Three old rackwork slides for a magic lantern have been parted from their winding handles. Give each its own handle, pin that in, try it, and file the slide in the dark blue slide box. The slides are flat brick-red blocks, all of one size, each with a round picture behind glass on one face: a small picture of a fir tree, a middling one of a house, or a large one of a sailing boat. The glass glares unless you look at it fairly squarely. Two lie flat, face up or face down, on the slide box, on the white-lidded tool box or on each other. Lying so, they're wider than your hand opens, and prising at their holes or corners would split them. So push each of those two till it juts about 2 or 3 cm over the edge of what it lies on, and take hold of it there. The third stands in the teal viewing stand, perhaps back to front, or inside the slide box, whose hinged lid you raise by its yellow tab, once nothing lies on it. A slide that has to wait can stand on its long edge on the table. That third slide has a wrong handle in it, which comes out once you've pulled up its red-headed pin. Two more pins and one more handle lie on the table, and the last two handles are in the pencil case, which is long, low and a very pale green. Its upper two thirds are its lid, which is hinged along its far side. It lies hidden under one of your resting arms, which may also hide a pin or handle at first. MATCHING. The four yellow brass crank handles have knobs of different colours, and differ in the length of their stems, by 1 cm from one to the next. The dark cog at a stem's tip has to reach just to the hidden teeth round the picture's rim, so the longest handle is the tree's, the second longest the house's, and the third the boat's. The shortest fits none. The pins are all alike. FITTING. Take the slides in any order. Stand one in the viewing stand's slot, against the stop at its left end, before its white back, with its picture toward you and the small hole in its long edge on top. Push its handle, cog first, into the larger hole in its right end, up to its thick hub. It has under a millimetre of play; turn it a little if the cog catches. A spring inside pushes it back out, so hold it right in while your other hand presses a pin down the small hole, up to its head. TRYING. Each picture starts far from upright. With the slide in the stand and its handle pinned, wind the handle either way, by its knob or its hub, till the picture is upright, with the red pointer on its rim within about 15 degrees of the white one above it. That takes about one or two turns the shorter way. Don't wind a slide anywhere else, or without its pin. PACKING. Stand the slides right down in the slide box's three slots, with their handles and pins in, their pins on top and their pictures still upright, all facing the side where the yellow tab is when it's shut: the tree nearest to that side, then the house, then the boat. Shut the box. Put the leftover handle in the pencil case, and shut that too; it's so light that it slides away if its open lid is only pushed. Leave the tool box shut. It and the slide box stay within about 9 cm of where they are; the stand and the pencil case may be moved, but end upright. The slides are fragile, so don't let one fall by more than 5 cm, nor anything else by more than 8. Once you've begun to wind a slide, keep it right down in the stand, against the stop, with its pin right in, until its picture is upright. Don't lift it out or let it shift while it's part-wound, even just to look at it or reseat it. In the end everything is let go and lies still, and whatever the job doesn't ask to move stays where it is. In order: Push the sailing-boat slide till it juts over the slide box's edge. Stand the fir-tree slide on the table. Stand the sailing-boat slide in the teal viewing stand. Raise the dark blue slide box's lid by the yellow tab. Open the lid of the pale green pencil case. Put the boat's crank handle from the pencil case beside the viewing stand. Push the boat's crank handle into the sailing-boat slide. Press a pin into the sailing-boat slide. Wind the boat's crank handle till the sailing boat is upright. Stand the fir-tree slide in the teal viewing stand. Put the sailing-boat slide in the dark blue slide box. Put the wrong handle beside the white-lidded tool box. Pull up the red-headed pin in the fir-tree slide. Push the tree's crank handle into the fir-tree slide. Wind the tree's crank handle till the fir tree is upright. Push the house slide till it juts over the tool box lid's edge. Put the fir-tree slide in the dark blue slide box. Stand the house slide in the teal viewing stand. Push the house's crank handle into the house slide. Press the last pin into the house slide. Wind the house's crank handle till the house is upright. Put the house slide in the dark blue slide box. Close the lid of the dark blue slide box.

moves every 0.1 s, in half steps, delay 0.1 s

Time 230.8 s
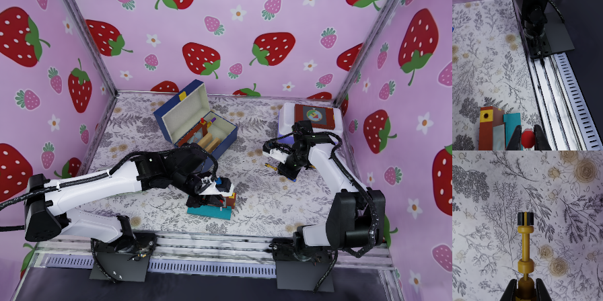C556 R554700359476596518554498584018 L501676320571568482475501403011

R466492430501490512490
R458498416503486514490
R467490440505490512490
R461500446505486512490
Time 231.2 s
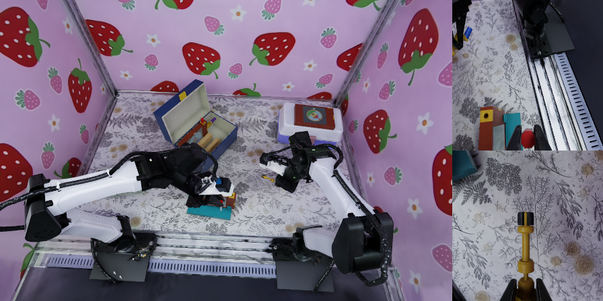C556 R550701348473595515550500587018 L501676320571568482475501403011

R455514448505480512490
R447526437505474512490
R460512462507482512490
R457508480509482514490
